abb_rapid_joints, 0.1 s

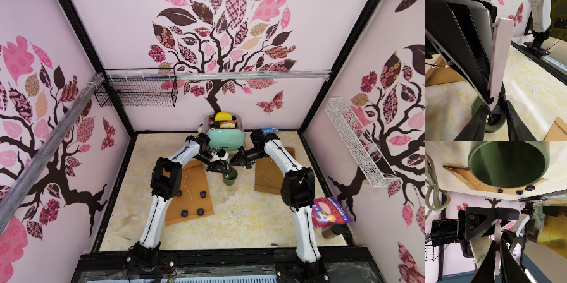R joints 18 139 127 -76 -69 86, 404 -7 179, -27 89 -37, -94 -33 -11, 9. L joints -17 139 117 -67 69 88, 400 11 131, -28 -89 -37, -95 30 1, 30. Camera -85 39 907, 65 5 -76, 8 -100 0
T_ROB_R: MoveAbsJ [18.2,139.0,127.4,-76.3,-68.6,86.0], vmax, fine, tool0;
T_ROB_R: g_MoveTo 9.0;
T_ROB_L: MoveAbsJ [-17.4,139.5,117.4,-67.4,69.3,88.5], vmax, fine, tool0;
T_ROB_L: g_MoveTo 29.8;

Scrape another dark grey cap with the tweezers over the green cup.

T_ROB_R: MoveAbsJ [19.2,139.1,127.5,-77.7,-69.3,89.1], vmax, fine, tool0;
T_ROB_R: g_MoveTo 0.0;
T_ROB_L: MoveAbsJ [-17.5,139.5,117.5,-67.4,69.3,88.4], vmax, fine, tool0;
T_ROB_L: g_MoveTo 19.2;
